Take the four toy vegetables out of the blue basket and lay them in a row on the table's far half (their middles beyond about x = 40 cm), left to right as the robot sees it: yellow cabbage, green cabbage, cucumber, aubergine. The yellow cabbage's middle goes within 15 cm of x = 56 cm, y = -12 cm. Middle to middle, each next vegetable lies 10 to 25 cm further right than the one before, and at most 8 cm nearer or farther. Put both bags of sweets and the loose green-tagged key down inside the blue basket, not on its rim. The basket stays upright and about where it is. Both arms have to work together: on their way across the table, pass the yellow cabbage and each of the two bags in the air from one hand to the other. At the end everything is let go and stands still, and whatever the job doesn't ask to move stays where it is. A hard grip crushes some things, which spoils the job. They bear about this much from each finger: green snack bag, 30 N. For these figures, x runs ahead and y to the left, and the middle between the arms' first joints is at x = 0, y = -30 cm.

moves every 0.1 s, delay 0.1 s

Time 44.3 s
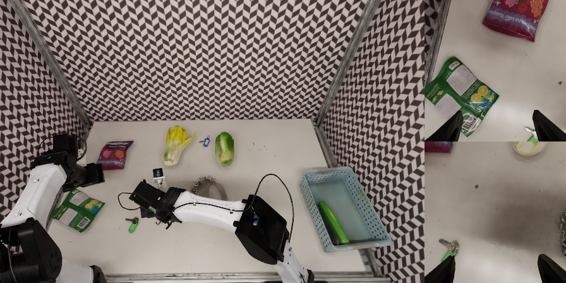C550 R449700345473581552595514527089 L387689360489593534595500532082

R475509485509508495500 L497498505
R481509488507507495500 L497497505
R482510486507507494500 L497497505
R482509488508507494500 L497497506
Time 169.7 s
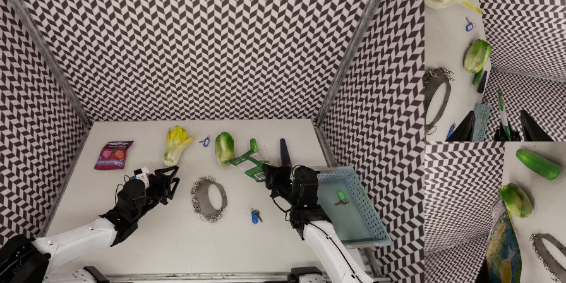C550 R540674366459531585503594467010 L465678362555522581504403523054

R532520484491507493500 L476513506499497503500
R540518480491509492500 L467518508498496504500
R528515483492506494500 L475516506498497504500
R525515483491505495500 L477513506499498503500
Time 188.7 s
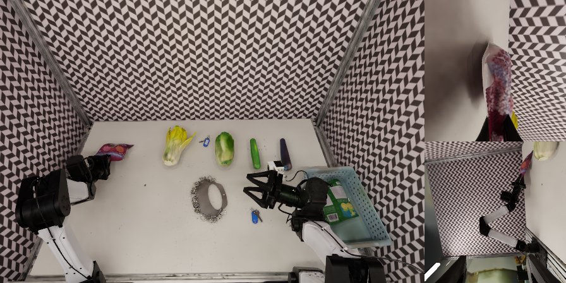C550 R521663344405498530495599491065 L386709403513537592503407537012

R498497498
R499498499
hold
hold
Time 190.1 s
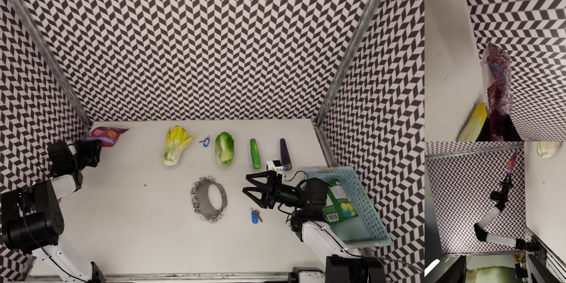C550 R520663343404497528495600493065 L385682403522527594506404527012

L539489474497523489500
L547497474497523489500
L544503476497519490500
L545509474496518490500
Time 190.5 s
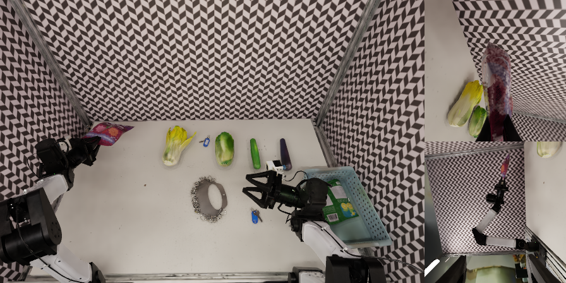C550 R520663343404497528495600493065 L393673398541522589504402522012

L548511474496518490500
L546509476497517491500
L546505476498518491500
L546503476499518492500
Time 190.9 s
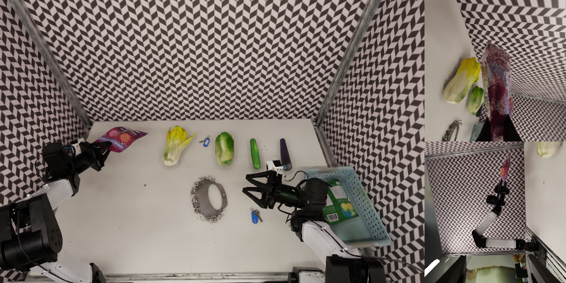C550 R520663343404497528495600493065 L405673391556518581502402521012

L544503476498517492500
L545504475498517492500
L545504474497517492500
L542505475497516493500
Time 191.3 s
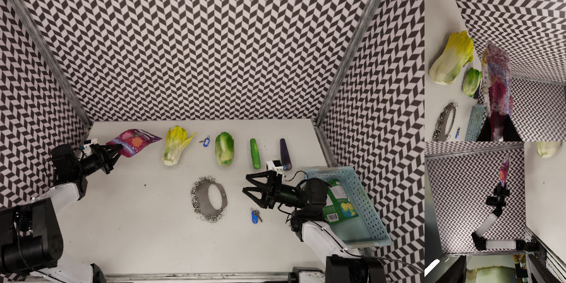C550 R520663343404497528495600493065 L418671385569513571500402518012

L542504475496517493500
L542504475496517494500
L540505475496516494500
L541506474495517494500
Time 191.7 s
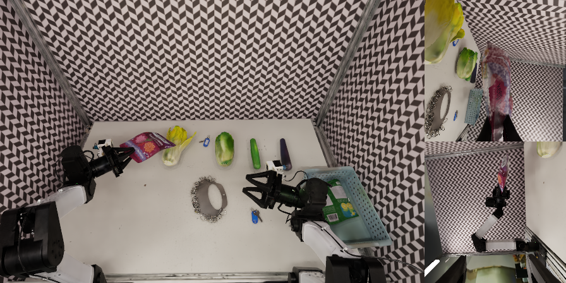C550 R520663343404497528495600493065 L431668379581508559499401516012

L542506474495517494500
L539506476494516495500
L540507475494516495500
L539508475493516496500
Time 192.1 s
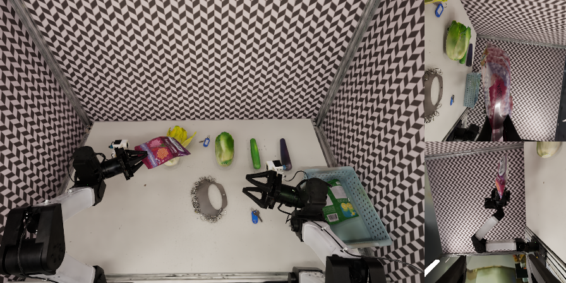C550 R520663343404497528495600493065 L444666373590504544497401514012

L537509476493515497500
L538509477493516497500
L538510477492516497500
L536510480492515498500
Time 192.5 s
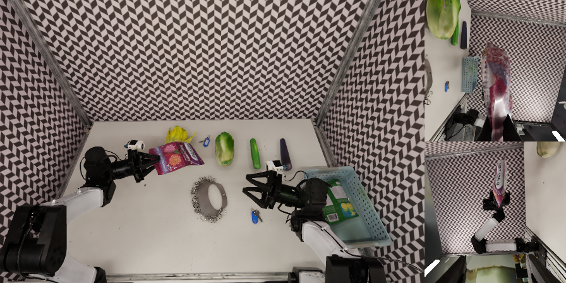C550 R520663343404497528495600493065 L456664366596501528497401513011

L534513482491514499500
L530514487491512499500
L526513491492510500500
L521512494492508500500
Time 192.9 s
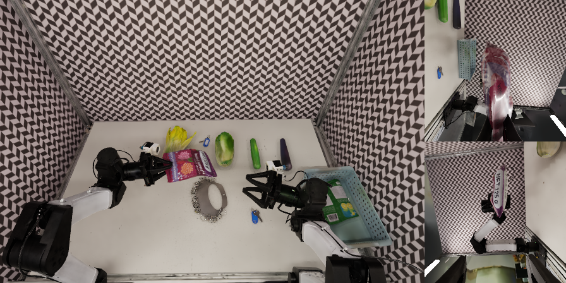C550 R520663343404497528495600493065 L467663359599499513497401514011

L518511496492506500500
L515512498492505501500
L514514499492504501500
L512514500492504501500
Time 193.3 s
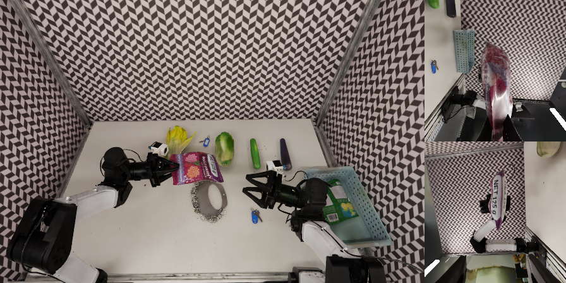C550 R520663343404497528495600493065 L472661356600498506497401513011

L512516500491503502500
L511516500491503502500
L512515500491503502500
L509516501491503502500
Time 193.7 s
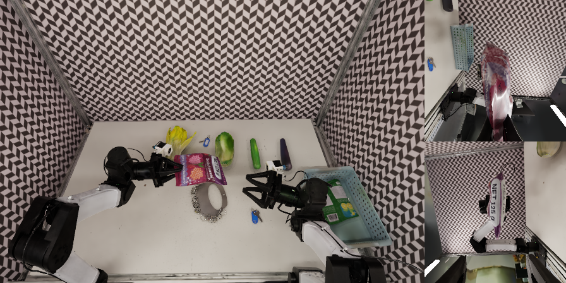C550 R520663343404497528495600493065 L475661355600498502497401512011

L507517503491502502500
L505518504490501502500
L504518505490500502500
L504517505491500502500
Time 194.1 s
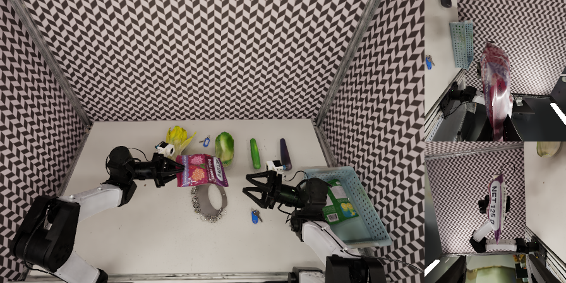C550 R520663343404497528495600493065 L476661354600498500498401513011

L504516504491500502500
L503514503492500502500
L502509502495500501500
L501505501497500501500
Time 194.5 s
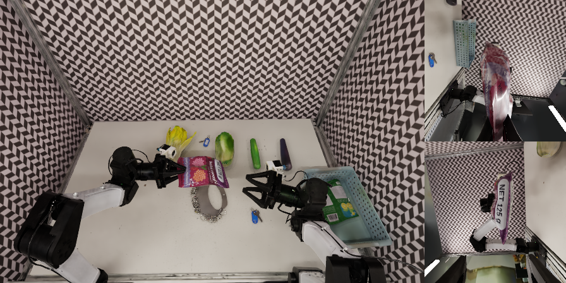C550 R520663343404497528495600493065 L477664355600499499499402518011

L500504501
hold
hold
hold
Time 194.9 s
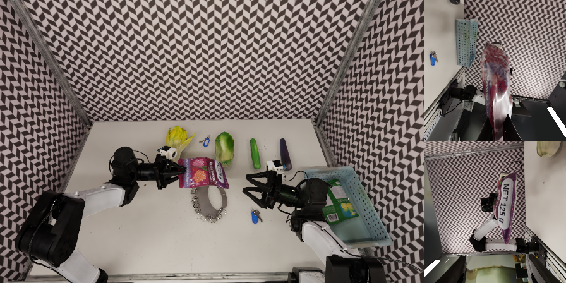C550 R520663343404497528495600493065 L477665355600499499500402521011

hold
hold
R490507509498500500505
R480514518496499501505
R480515520495499501500
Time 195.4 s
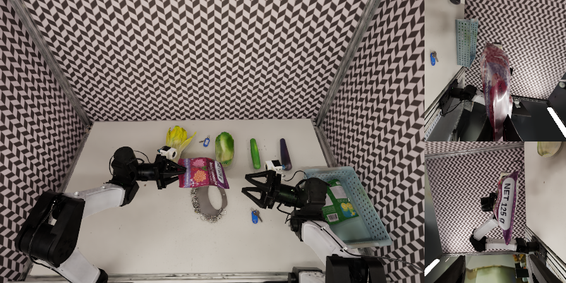C550 R518663343404497527495600492068 L477665355600499499500402521011

R480516523496501501500
R479510522499502501500
R472504520
R471502517502503501500
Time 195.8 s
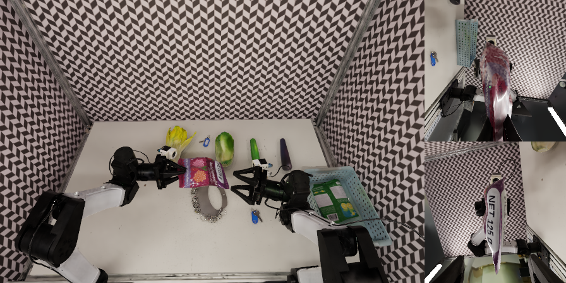C550 R510668349403499524495599484069 L477665355600499499500402520011

R473499515502504500500
R477499514502504500500
R482501514501504500500
R490505512500504500500 L500499500500500500504
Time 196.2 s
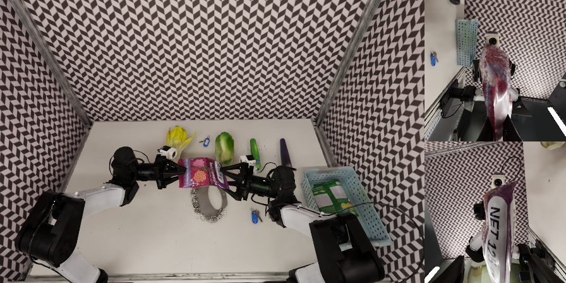C550 R500667351403497524494599487069 L477665355600499499500402520011

R492507510499503499500
R492506508
R490504507
R491506506
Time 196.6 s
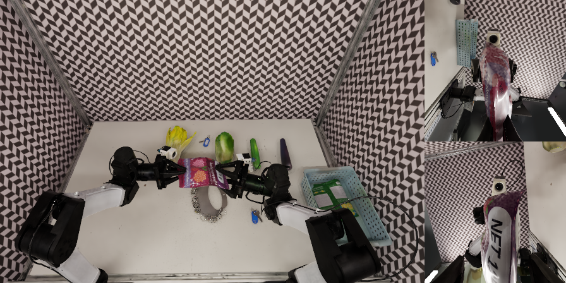C550 R497667353403497525494599487069 L477665355600499499500402520011

R492507507
R492507507
R492506506
R494506505
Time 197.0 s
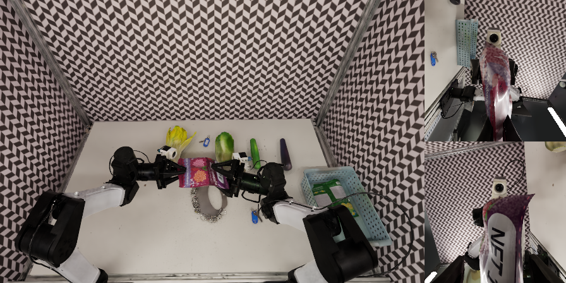C550 R494667354403497525494599487069 L477665355600500499500402520011

R497507504
R499507504
R500507504
R500507503
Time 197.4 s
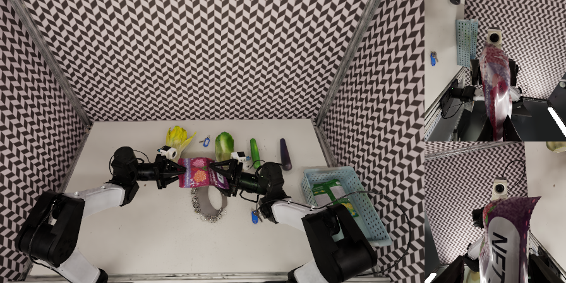C550 R493667355403497526494599487069 L477665355600500499500402520011

R500507503
R500505502
R500503501
hold
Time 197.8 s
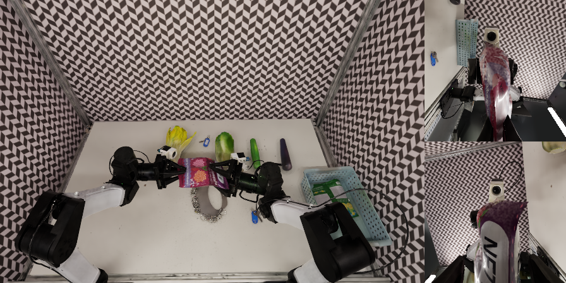C550 R493668355404499526495599486069 L477665355600500499500402520011

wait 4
R500499500500500500494
R500499500500500500494
R500499500500500500489
R500499500500500500489
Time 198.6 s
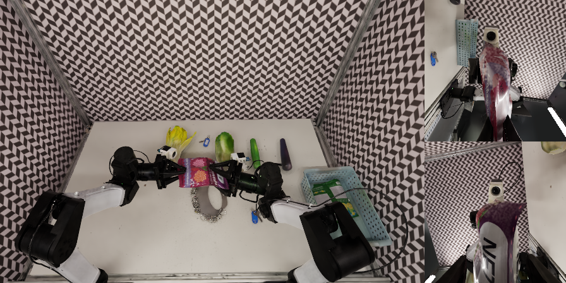C550 R493668355404499526495599486063 L477665355600500499500402520011

R500499500500500500489
R500499500500500500489
R500499500500500500489
R500499500500500500489
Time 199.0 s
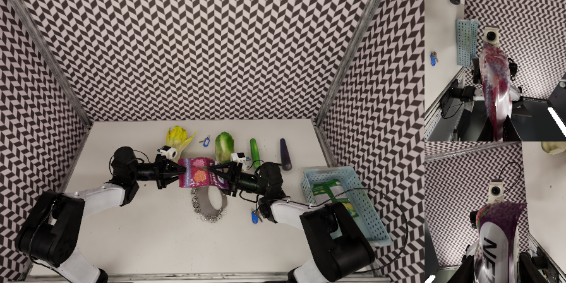C550 R493668355404499526495599486046 L477665355600500499500402520011

R500499500500500500489
R500500500500500500489
R500501499500500500489
R500501499499500500489
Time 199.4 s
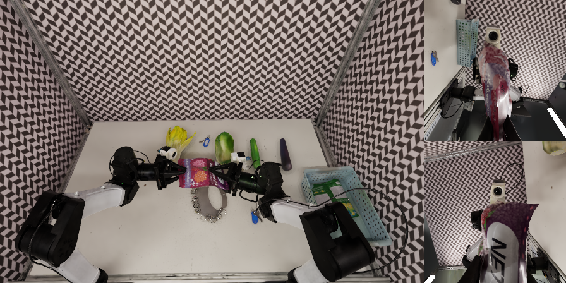C550 R493668356404498527495599487032 L477665355600500499500402521010

R500501499499500500489
R500501498499500500489
R500502498499499500489
R500503498499499500489
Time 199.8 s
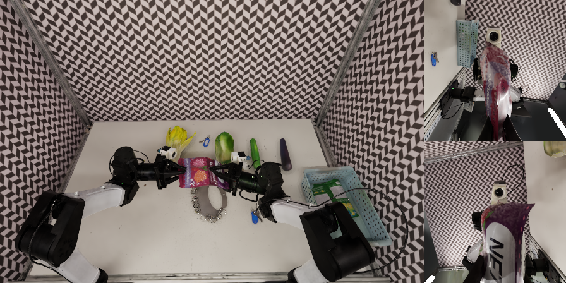C550 R493667356404498528494599488026 L477665355600500500500402521010

R500503498499499500494
R500503498499499499494
R500504498499499499494
R500504498499499499504
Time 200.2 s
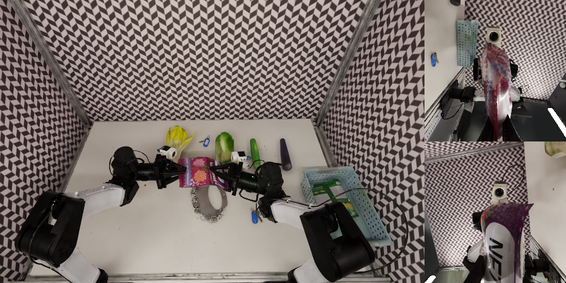C550 R493667356404497528494599488026 L477665355600500500500402520010

R500504498 L500499500500500500540
R500504498 L500499500500500500540
R500502498 L500500500499500500529
R500496500 L500503499498500500506
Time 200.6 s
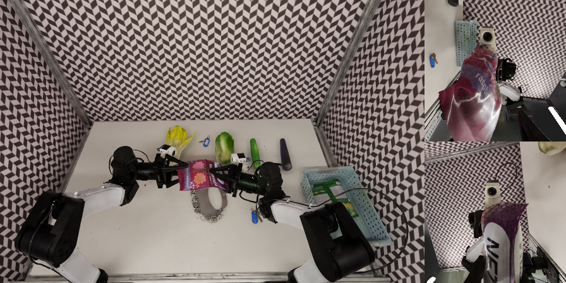C550 R493669356404500527495599485025 L477664355600499500499402519050

R500495501 L500503500
R500495501 L500503500
R500495501 L500503500
R500495501 L500504499
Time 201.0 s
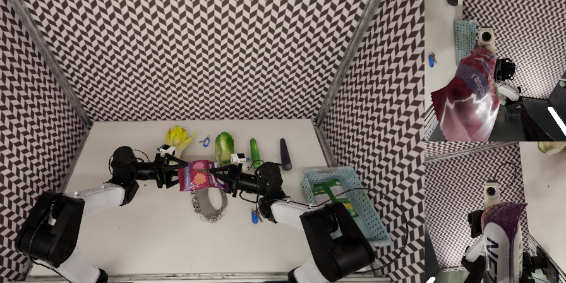C550 R493669355404500527496599485025 L477664355600499500499402519054

R500496501 L500504499
R500496501 L500504499
R500497501 L500504499
R500497501 L500504500
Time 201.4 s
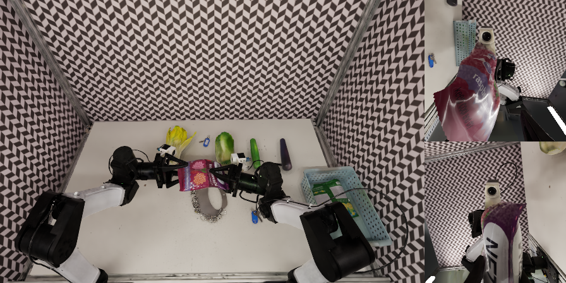C550 R493669355404499527495599486025 L477664355600499500499402519054

R500498501 L500505499
L500504499
L500504499
L500503500
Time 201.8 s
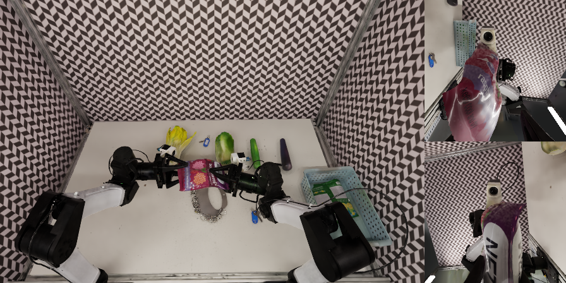C550 R493668355404499527495599486025 L477664355600499500499402519054

L500503500
L500503500
L500503500
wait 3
R515500499499502500500 L491502502499498502500
R530500499499503500500 L481502502499496504500
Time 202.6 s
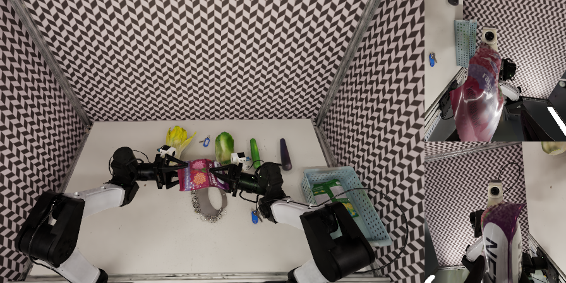C550 R493668355404499527495599487025 L477665355600499500499402520054

R536500497499504500500 L477501502500495504500
R542498496500509498500 L471497503502492504500
R541497492500512497500 L470496503503492505500
R536500491499512497500 L474499502502493505500
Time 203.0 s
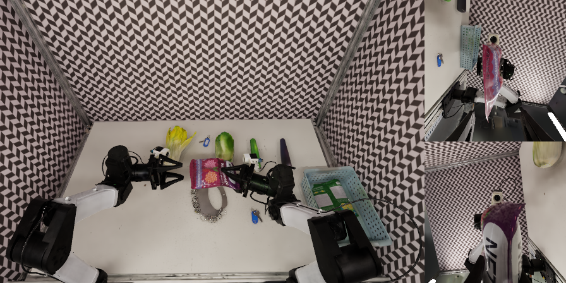C550 R504668356406499534494599487025 L471665356600503505502402522054

R538505493497515496500 L478499503502492505500
R541511496495517495500 L482500503502490505500
R538512497494516495500 L485499503503490504500
R540512498494518495500 L484499505503488505500
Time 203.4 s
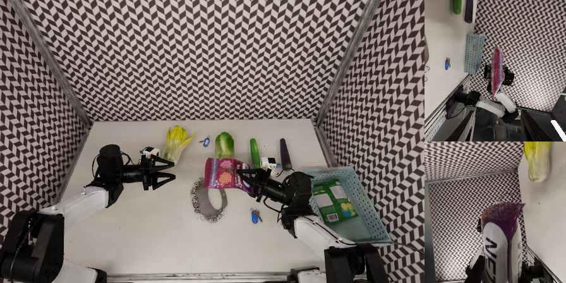C550 R516666353412501548496599490025 L465665356599508513505403522054

R542514498493518494500 L484499507503487505500
R539516497492517495500 L485499507503488505500
R541516497492518495500 L484498507503487505500
R542518495491518495500 L483499508503486505500
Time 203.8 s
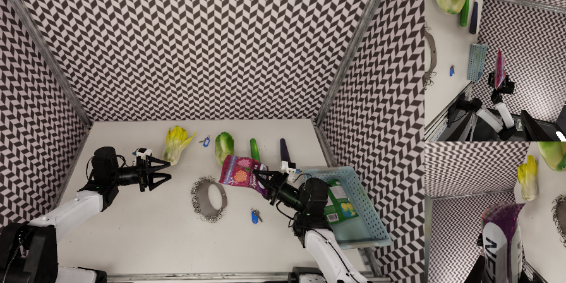C550 R529666353422505563498599490025 L462666357597512523507403522054

R539518496491516495500 L483498508503487505500
R540517495491517495500 L483498509504487505500
R541517494490516495500 L482498509504487505500
R538514494491515496500 L483498508503487505500
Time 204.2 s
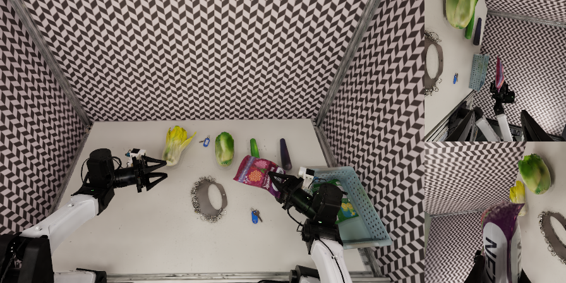C550 R542668353436512576501599486025 L458666358593516534508403522054

R540511494492515496500 L483497508503487505500
R539506493493515495500 L483497509504486505500
R538502494495514495500 L483498509504487505500
R537500493495514495500 L482499509503487505500
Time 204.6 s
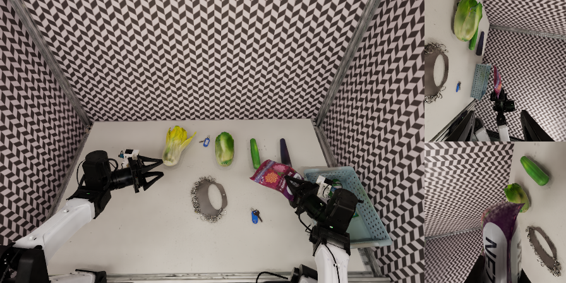C550 R556672351452520586502598478025 L455666360588519544510403522054

R539502493494514495500 L481497509503486506500
R537502493493513496500 L482497508503487505500
R539502493493514495500 L482497508504487505500
R539503494492514495500 L481498509504486506500
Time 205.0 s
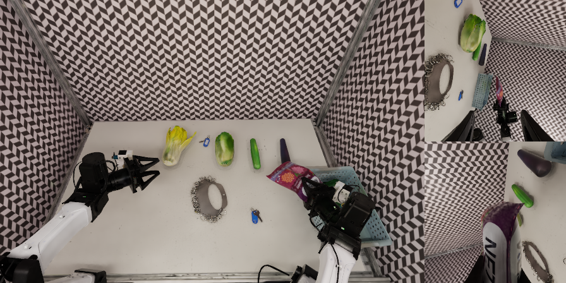C550 R569672350468526591503596474025 L452666361582522553512403523054

R538504494492514496500 L481498509503487506500
R540505495492514496500 L481497508503487505500
R542506495492515496500 L482496508504487505500
R541505495492514496500 L483496507504488505500
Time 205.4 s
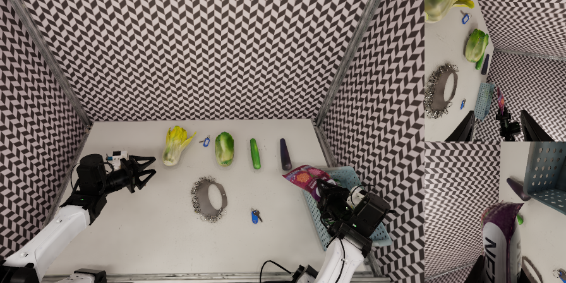C550 R582674349484534593503594466025 L448667363575526561514404523054

R542503496492514496500 L484496507503489505500
R544503497492515496500 L485496506503490504500
R543503498492515496500 L486496506503491504500
R541509497491516497500 L487495505504492504500
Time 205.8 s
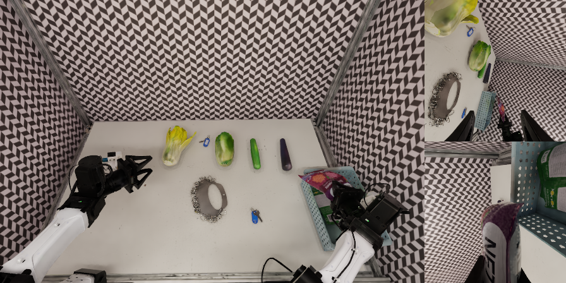C550 R595676349499542591500591458025 L445667365568528568515404524054

R539513497490516496500 L488495504504492504500
R534521497493512497500 L491495503504494503500
R529526497496508497500 L493495502503496502500
R520528498499505497500 L494495502503497502500
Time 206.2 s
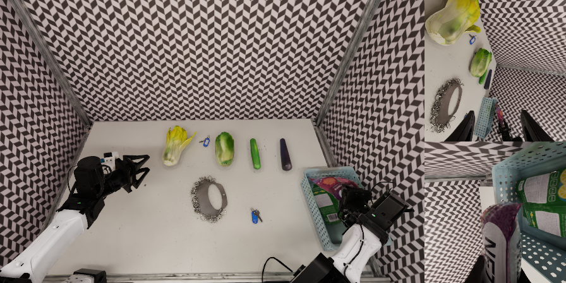C550 R606683349512551585495586449025 L443667366563529572516404525054

R511530498500502498500 L495494501503498501500
R505526498 L496494501503498501500
R504514499502501497500 L497494501503499501500
R504509500502501497500 L498496501
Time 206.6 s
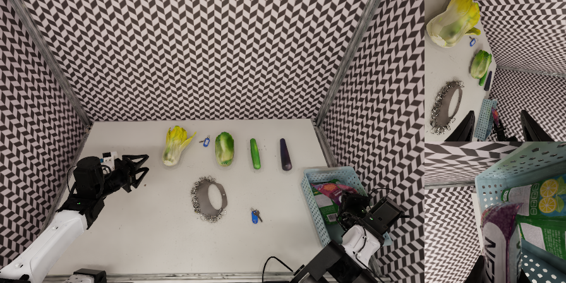C550 R608693348513552584494585448025 L442667366562529573516404524054

R503508500502501498500 L499497501
R503511499 L499498501
R501513498 L499498501
R500512498 L499498501
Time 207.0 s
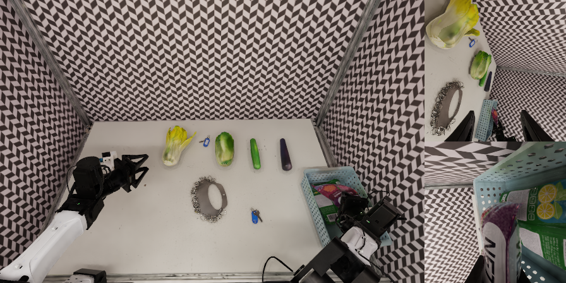C550 R609695349515551585496586449025 L442666366561529574517404523054

R500511498 L499498500
R500511498 L499498500
R500510498 L500498500
R500507498
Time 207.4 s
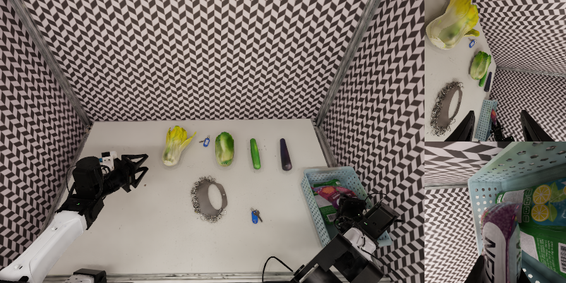C550 R609698348515550585496586449025 L442666366561528574517404523054

R500504498
R499503498
R499504497
R499504497
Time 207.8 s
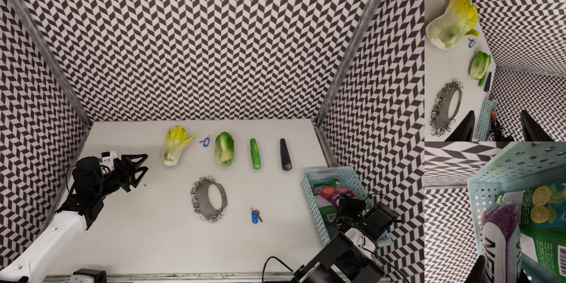C550 R609699349516550585497586450025 L442666366561528574517404523054

R499503498
R500502499
hold
hold
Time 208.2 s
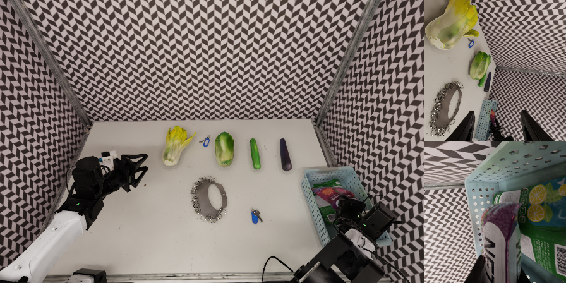C550 R609699348516550585496586449025 L442666366561528574517404522054

hold
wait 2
R499501499500499500525
R499502498500499500525
R499503497498499500516
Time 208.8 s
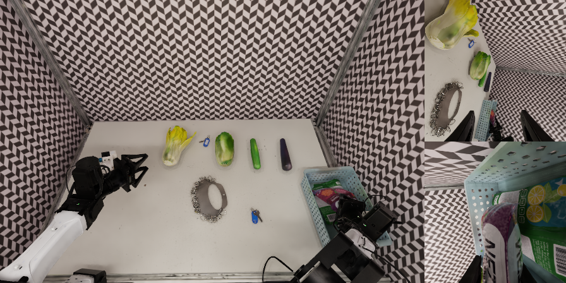C550 R609699348516550585495586450040 L442666366561528574517404522054

R498506496496499500500
R497509493491499500500
R498512490486500500500
R500514486480500500500
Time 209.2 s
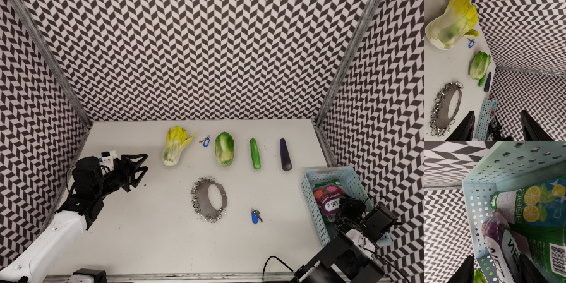C550 R609701347515553583495585447048 L442666366561528574517404522054

R502512484476500499500
R501514482473500498500
R498519479470500500500
R495525475467500501500
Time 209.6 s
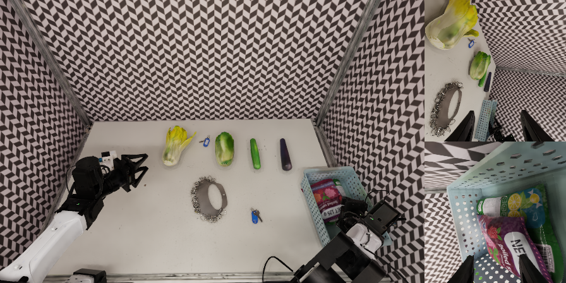C550 R611703344518566573496575433048 L442666366561528574517404522054

R495525473466500502500
R492499470473500502500
R489472467481500501500
R486450473488500501500
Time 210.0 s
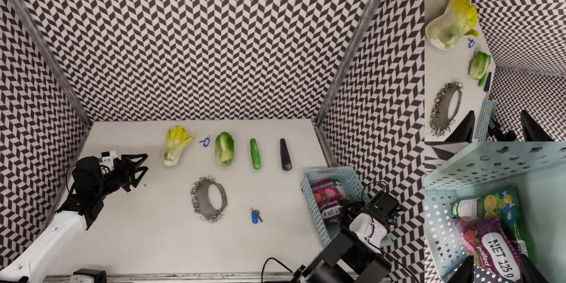C550 R611705339517582555495557418048 L442666366561528574517404522054

R482439479491499501500
R468457485491499503500
R454479488490499505500
R444495489490500507500
